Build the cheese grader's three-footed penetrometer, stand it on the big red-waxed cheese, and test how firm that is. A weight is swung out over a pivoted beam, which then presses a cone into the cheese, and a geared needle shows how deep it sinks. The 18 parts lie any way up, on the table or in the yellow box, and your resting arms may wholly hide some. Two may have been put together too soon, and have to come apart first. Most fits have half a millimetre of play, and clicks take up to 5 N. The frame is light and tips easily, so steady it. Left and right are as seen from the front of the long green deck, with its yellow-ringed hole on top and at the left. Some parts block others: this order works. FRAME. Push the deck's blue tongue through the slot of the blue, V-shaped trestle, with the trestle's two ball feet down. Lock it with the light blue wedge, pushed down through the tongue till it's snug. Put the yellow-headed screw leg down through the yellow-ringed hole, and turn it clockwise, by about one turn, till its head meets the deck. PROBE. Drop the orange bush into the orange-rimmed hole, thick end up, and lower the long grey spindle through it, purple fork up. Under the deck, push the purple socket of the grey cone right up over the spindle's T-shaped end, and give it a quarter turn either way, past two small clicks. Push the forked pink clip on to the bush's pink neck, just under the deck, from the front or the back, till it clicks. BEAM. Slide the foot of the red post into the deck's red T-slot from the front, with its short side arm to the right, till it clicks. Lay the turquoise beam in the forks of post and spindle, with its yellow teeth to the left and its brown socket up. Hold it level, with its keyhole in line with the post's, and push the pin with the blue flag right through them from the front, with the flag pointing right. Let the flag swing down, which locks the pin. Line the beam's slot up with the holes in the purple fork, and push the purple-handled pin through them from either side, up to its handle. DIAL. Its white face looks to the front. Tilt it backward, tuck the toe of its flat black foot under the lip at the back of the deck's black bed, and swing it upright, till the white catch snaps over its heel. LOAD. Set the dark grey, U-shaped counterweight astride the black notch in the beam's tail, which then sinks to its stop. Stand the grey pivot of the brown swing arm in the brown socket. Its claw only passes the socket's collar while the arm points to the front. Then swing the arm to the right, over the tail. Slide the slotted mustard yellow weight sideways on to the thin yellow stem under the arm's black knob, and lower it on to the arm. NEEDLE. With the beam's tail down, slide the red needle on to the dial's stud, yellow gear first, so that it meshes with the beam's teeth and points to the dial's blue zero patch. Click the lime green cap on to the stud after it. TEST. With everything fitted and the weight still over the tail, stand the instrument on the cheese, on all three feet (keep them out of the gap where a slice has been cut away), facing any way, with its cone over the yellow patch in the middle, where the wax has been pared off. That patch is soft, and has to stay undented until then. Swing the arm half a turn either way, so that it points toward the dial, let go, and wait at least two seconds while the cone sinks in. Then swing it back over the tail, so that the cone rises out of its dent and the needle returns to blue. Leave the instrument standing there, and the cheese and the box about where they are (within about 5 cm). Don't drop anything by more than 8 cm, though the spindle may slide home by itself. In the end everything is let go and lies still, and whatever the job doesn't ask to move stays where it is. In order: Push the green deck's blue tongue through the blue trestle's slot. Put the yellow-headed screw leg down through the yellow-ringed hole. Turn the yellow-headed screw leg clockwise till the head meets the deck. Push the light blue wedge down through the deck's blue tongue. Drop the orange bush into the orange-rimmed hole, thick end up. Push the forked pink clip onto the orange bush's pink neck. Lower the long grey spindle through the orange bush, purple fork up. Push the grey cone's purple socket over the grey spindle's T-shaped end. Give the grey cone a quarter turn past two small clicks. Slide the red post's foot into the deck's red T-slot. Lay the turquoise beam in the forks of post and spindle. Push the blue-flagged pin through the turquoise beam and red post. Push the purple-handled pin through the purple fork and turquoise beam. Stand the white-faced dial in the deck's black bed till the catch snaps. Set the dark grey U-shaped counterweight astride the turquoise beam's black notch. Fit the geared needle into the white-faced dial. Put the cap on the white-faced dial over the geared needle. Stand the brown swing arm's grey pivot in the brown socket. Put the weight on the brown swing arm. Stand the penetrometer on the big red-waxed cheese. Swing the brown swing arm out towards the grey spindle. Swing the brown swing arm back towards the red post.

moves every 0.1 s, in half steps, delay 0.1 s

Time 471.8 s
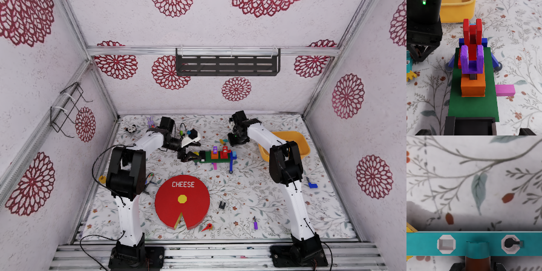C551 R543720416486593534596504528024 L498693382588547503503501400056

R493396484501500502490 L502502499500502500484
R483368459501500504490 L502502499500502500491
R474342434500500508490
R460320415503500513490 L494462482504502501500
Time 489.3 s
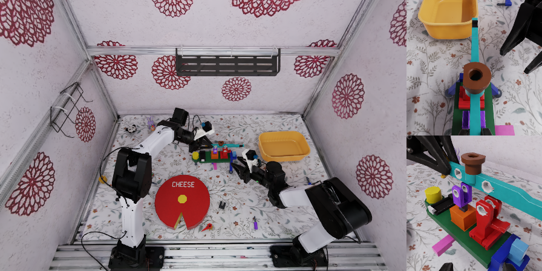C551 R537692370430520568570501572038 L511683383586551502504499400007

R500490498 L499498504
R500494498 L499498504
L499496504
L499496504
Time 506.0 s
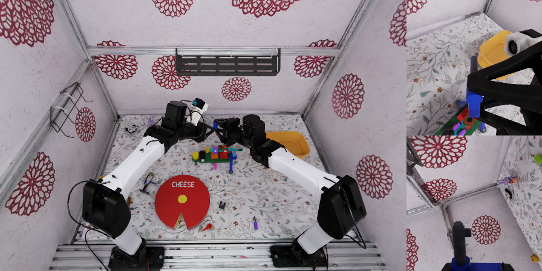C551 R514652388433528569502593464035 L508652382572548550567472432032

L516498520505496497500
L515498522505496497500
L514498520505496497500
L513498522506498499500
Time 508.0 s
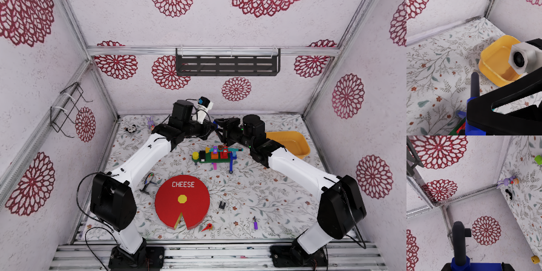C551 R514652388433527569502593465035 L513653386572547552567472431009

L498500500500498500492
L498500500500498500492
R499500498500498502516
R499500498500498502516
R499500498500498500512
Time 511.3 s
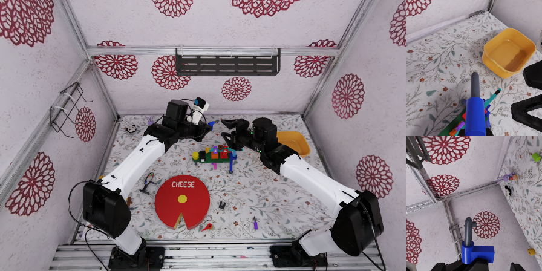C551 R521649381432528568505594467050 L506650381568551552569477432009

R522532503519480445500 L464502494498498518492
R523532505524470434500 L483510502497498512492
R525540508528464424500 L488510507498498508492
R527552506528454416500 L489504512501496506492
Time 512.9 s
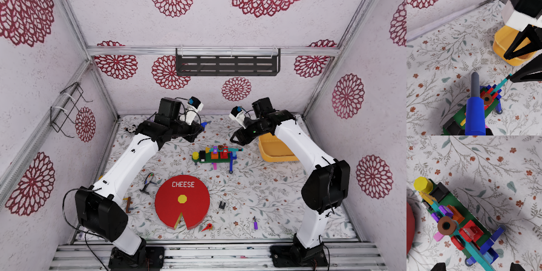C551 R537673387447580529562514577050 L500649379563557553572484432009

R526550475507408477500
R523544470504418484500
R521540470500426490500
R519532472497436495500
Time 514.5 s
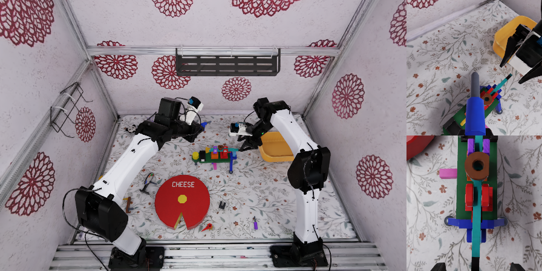C551 R543684385449586498495500600050 L500649379563557553572484432009

hold
hold
hold
R493512503502504499483
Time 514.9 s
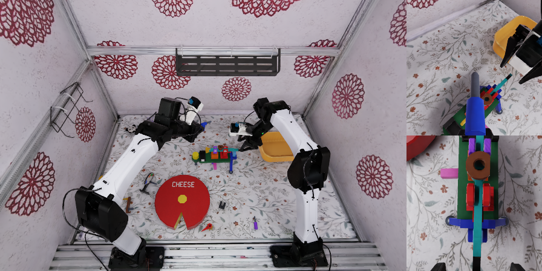C551 R543684384449586497496501600050 L500649379563557553572484432009

R485526501501504496483
R485526501501504496490
R485522503505502497500
R481520502507500497500
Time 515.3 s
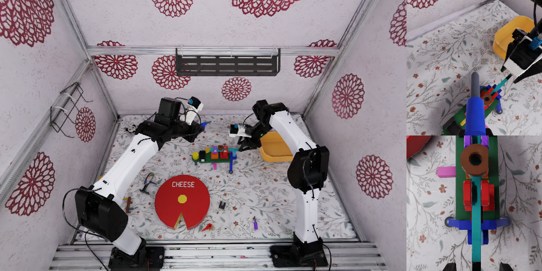C551 R543687385449586497498503600033 L500649379563557553572484432009

R482518500507500496500
R484512500507500496500
R485506503509500496500
R485508501509498498500
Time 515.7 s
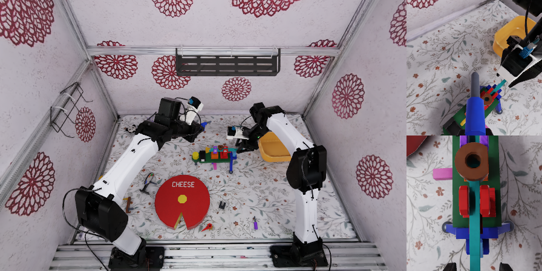C551 R541691385449586497499503600033 L500649379563557553572484432009

R488504499507498497500
R488504499507498497500
R486504499507498496500
R488506497507498496500
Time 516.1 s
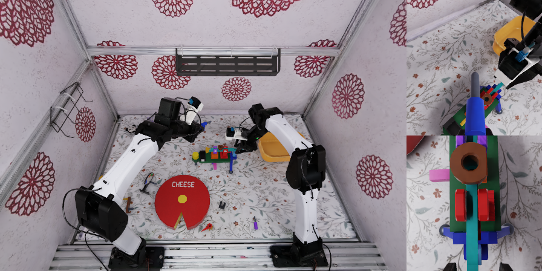C551 R540693385449586497499502600033 L500649379563557553572484432009

R491504496505498495500
R495500497505500497500
R496498499507500497500
R496498499507500497500
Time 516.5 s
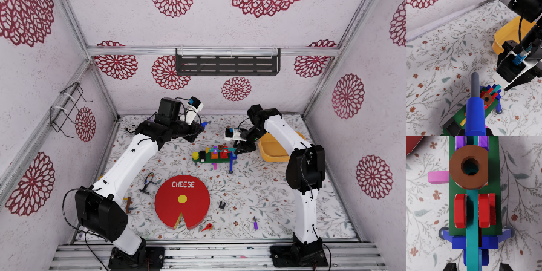C551 R539694385449586497499502600033 L500649379563557553572484432009

R497496497507498497500
R496490499507498497500
R496484499507498497500
R498484500
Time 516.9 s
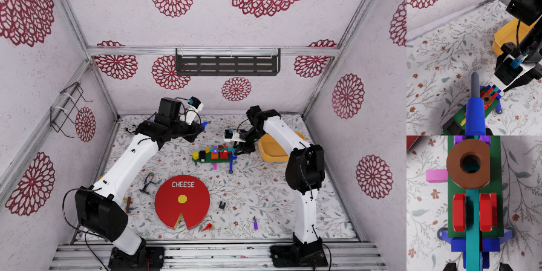C551 R539695385450586498498502600033 L500649379563557553572484432009

R500488500
R500494500
hold
hold
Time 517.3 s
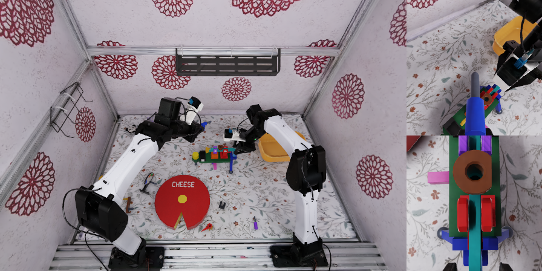C551 R538693385450587499498500600033 L500649379563557553572484432009

R500502500500500500467
R500502500500500500467
R500502500500500500487
R500502500498500500494
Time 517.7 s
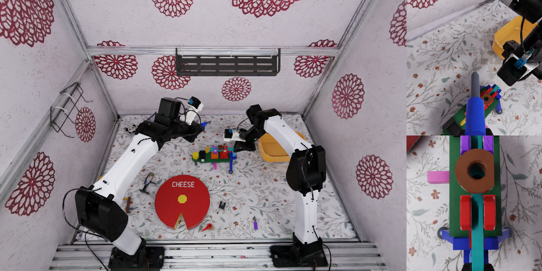C551 R538693385450587499498500600007 L500649379563557553572484432009

R500502500498500500494
R500502500500500500494
R498498500497500503494 L495506468497484493492
R498492501494500507494 L490512438495468487492
R498492501495500505494 L500528422494444472492
R498494501495500505494 L519514426502428455492
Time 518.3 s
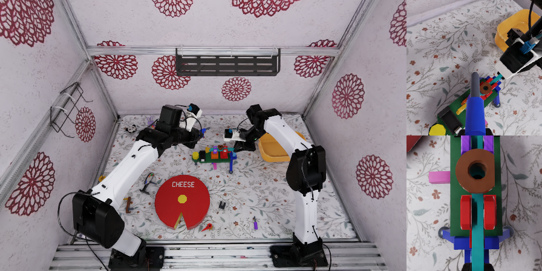C551 R538692385450587499498500600007 L499656373560560554576479439009

R496504499495498505494 L533514454508416438492
R498508500495498505494 L535522483509408426492
R498508500495500505494 L534524506508406414492
R496508499495498505494 L532516512510406404492
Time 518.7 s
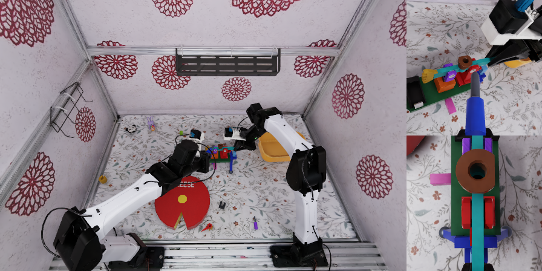C551 R538691385450587499498500600007 L508669359552551569585461464009

R496510499495498505494 L535508516512412394492
R498510500 L539510517513418390492
R500510500 L541512520513424384492
R502506500 L541512518511430381492
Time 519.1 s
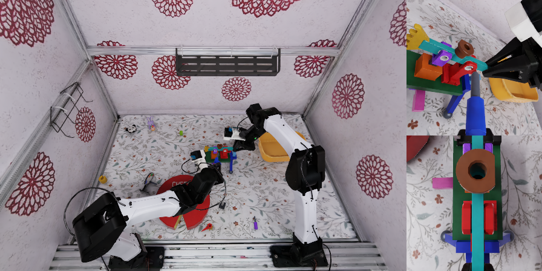C551 R537692384448585497497502600007 L518681357540533585571430493009

L542510522511438381492
R504498501 L541510526512446386492
L543496537512456402492
L543484543511466418492
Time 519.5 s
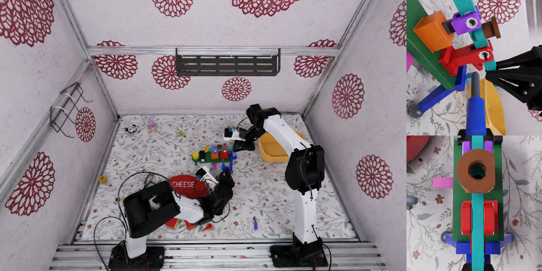C551 R537692384448585497497502600007 L528693359528516595534406506009

L523470544509476443492
L504470544508484465492
L491478531504488482492
L489488522502490492492
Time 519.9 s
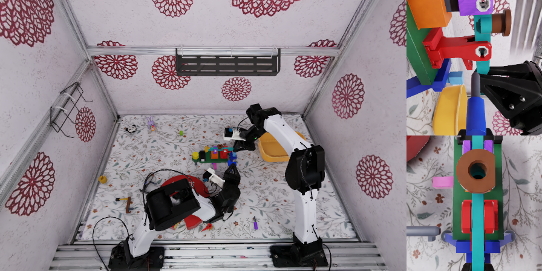C551 R538692384448585497497502600007 L534692364522505597506400504009

L493494513501492496492
L496496507500494498492
L496496507500494498492
L496498507500494500492
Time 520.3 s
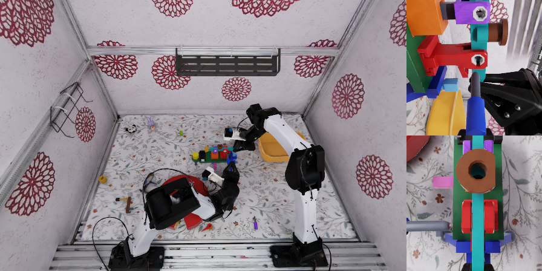C551 R538692384448585497497502600007 L533691366521504598504400504009

L496498507
L495502505
L495506503
L495506503
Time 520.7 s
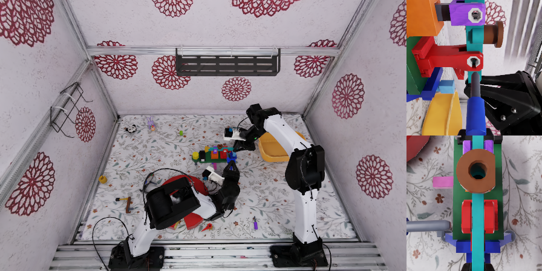C551 R538692384448585497497502600008 L533690366519503598502400503009

L498506501
hold
hold
hold
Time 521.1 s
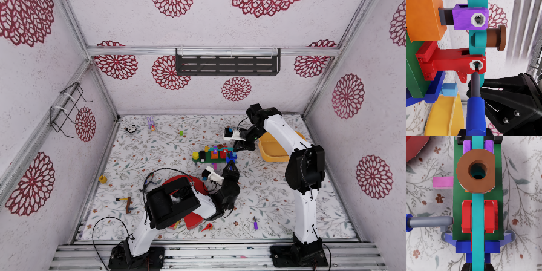C551 R538692384448585497497502600008 L532691367518504598503400504009

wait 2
R500504500501500502493 L496500501503504497492
R500506500503502505493 L491500502505508495492
R500508500503502507493 L487500501506512493492
R498504500503500507493 L490504498505510497492
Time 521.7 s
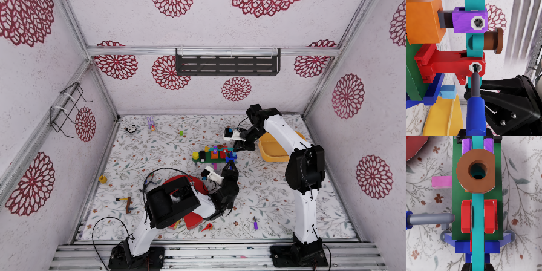C551 R538693384447585497497502600008 L531690367519503598502400503009

L499500496502508499492
L506496493502508499492
L504498493502506499492
L504498493502506499492
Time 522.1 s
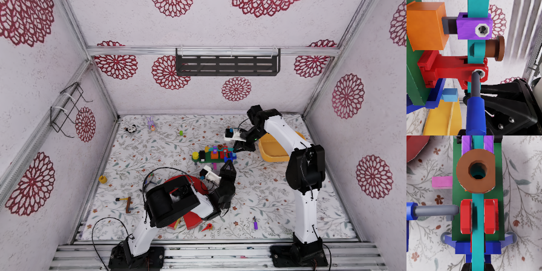C551 R538694384446584496498503600008 L530691368521502598501400502009

L501498494
L501500494
hold
hold
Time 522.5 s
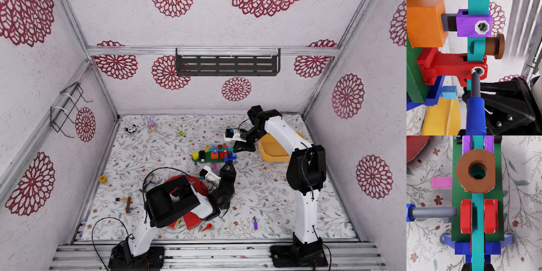C551 R538694384445584497498502600008 L530691367523502597500400502009

hold
hold
hold
hold
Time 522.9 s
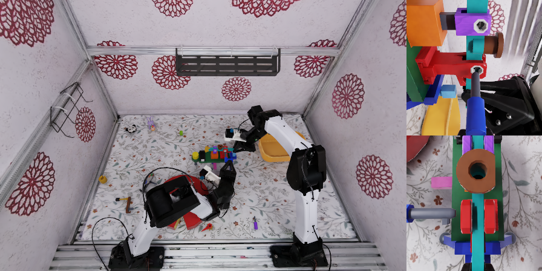C551 R538694384445584497498502600008 L531691367523501597500400501009

L500500502
L501498504
L501498506
L500498510
L499498514500500502492
L500498518
L500498516
L501498513
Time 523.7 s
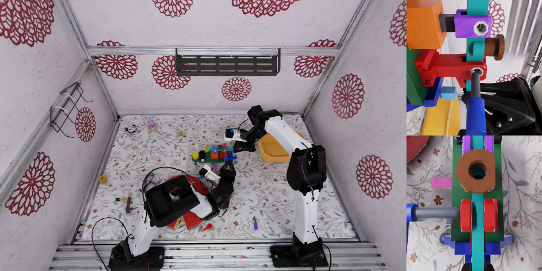C551 R538694384445584497497501600008 L530691368524501597501400501009

L504498509
L504498509
L504498509
L504498509
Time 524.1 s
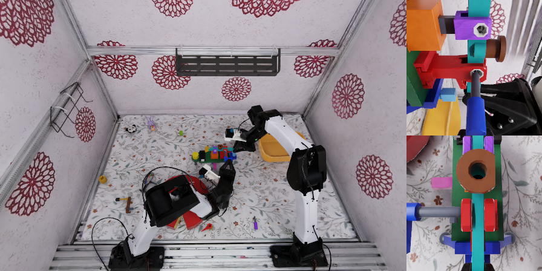C551 R538693384445584498497501600008 L530691368524501597501400501009

L503498507
L501502504
hold
hold
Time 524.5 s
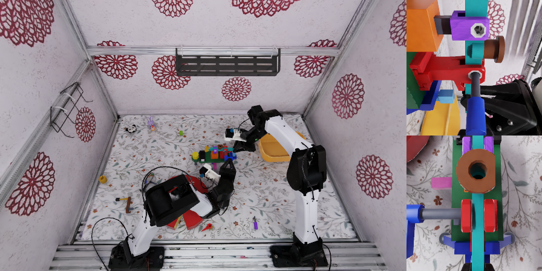C551 R538693384445584498497501600008 L531690369523502597501400501009

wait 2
R500498500500500498493 L501502506
R500498500499500496493 L500502510
L500502516
R500496500 L500502516
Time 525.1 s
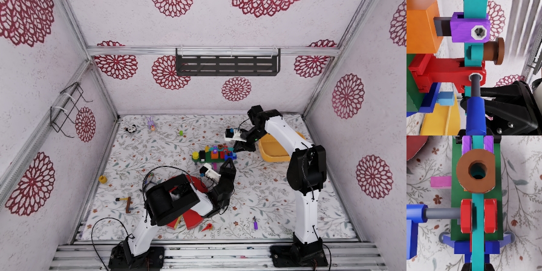C551 R538693385446584498498501600008 L531690370523501597501400501009

R499500487494500499493 L496502516500498502492
R496504474488498497493 L492502515
R496506462482496498493 L489500522500496502492
R495506450478494497493 L483500529500494500492
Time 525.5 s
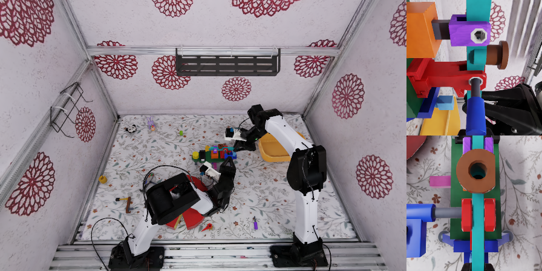C551 R538693385446584498498500600008 L531690372523502597501400501009

R494506454480494497493 L485500529
R495506458482496498493 L486500524
R495506460482496498493 L486500524
R496506462482496498493 L486500524
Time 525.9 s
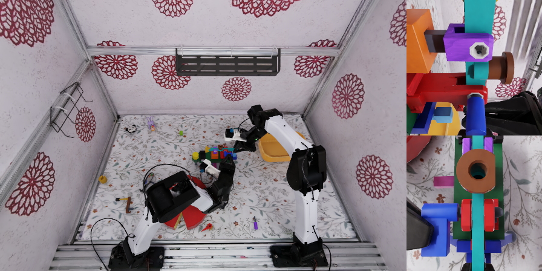C551 R538693384446584497497502600008 L530690375523502597501400501009

R496506462482496498493 L487498522
R497508460482496498493 L487500520
R497506470486496499493 L490500516500496500492
R497506479490498500493 L491500512
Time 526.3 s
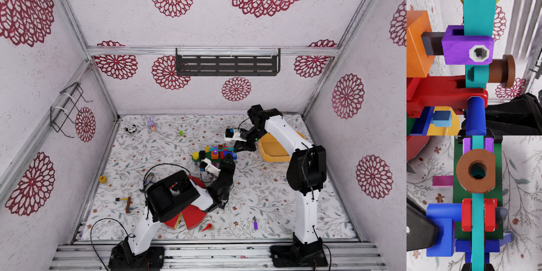C551 R538693384447585497497501600008 L531690376523501597501400501009

R498506483492498500493 L493500511500498500492
R498504489494500501493 L496502509
R499504496496500501493 L496502507
R500504502498502500493 L499502504500500502492
R499502506502502500493 L501502502
R499502506
R499502506
R499502506
R499502506
R499502506
R499502506
R499502506
R499502504
R499502504
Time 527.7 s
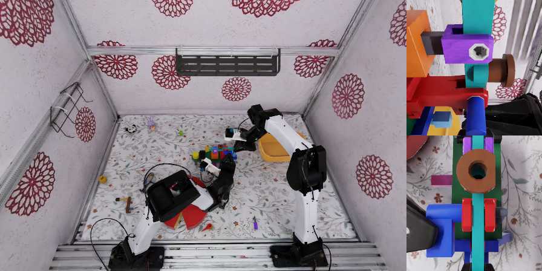C551 R538693384447585498498501600008 L531690376523502597502400501009

R499502504
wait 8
L500502498500502500526
L500502498500502500526
L498502500500500500520
L496496499
L496494499
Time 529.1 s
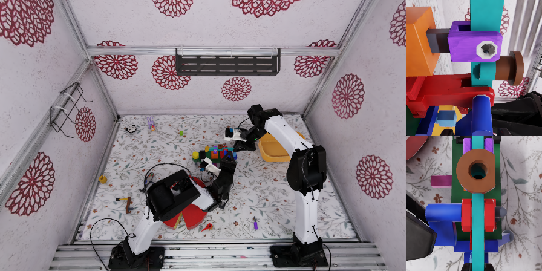C551 R538693384447585498498501600008 L531692377524503597503400502033

L496494499
L496494499
L497494497
L497494497
L497494497
L499494498
L499494498
L499496498
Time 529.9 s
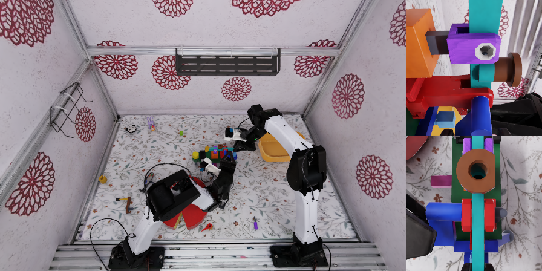C551 R538693384447585498498501600008 L531691377523502597503400502033

hold
hold
hold
hold
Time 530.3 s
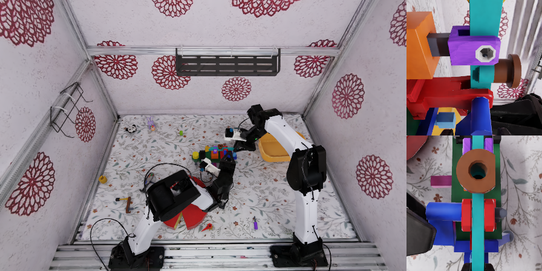C551 R538693384447585498498501600008 L530691377523502597502400502033

L500496500
L500496500
hold
hold
hold
L502496500
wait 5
R500502500500500500526
R500500500500500500526
R500502500500500500520
hold
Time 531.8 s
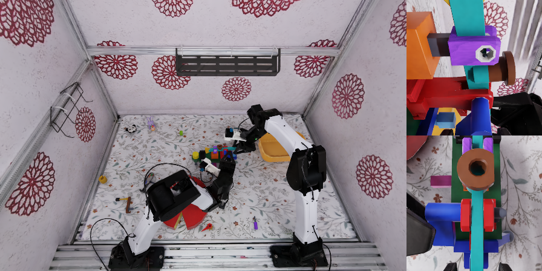C551 R538693385447585498498501600032 L530691377523502597502400502033

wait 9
R506492501 L500500492
R510484502 L500500482
R518468502 L499500469
R526452504 L498504454
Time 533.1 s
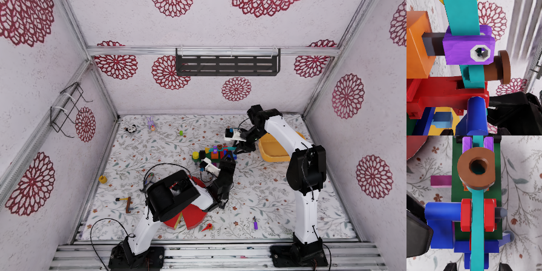C551 R538693384447585498498501600032 L531690376523501597502400501033

R534442502 L496508448
R537440498 L494510447
R529438474491506494500 L490508465
R521432454484512490500 L488508483
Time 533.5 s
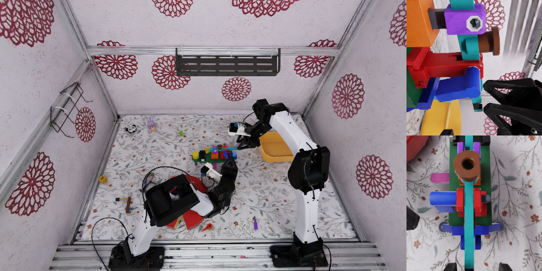C551 R542685386446584500500500600032 L532690369525502597502400501033

R520442414470532477500 L487508495
R527450383461550464500 L486510497
R531464355461566454500 L488510497
R532472345467576449500 L488510497
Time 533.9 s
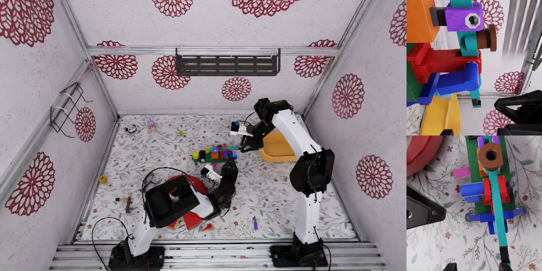C551 R544681375454588493515515598032 L532690367524501597502400501033

R538492347477586448500 L490508498
R541508360486594447500 L494506499
R542526370499600451500 L498504500
R540532382510602455500
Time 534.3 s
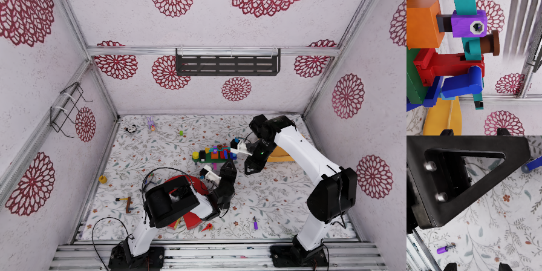C551 R547682347475596489553523581032 L531690367523502597502400501033

R538542390523604462500 L500504500
R534544399534606469500 L500504500
R531554409540606478500 L500504498
R526560416546606488500 L500504498
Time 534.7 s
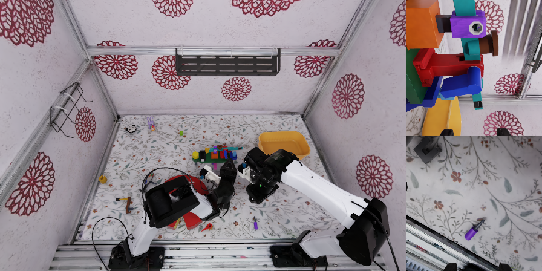C551 R552691322493600498585507552032 L530690367523501597502400501033

R521568435548598499500
R516572450548590505500
R509564479541574509500 L498472501500502510500
R500556500536558512500 L493442503499506522500
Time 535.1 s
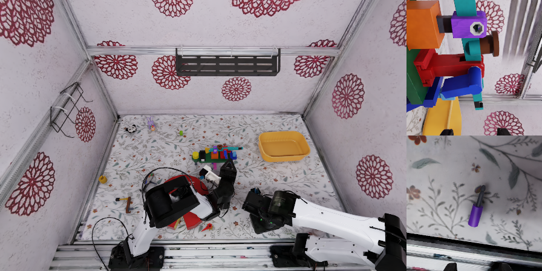C551 R557706304503599512598495518032 L530690367523502597502400501033

R491528521529540515500 L486418507499514547500
R487504528525526514500 L483408510500524570500
R485488529522514511500 L476436517499532592500
R490484526519508508500 L477470519496538608500
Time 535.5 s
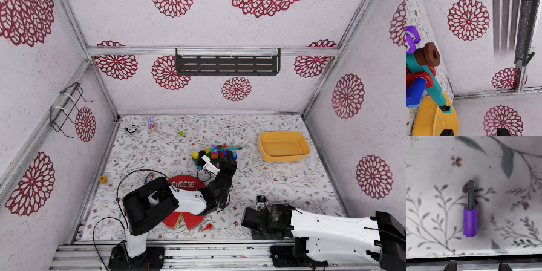C551 R557713302503598519600497499032 L527674368527503596518402498033

R495486523518504504500 L486494517494546614500
R497486522516502504500 L491500514493552611500
R498488518514500501500 L489500510494560607500
R499490512510500502500 L486500507494564603500
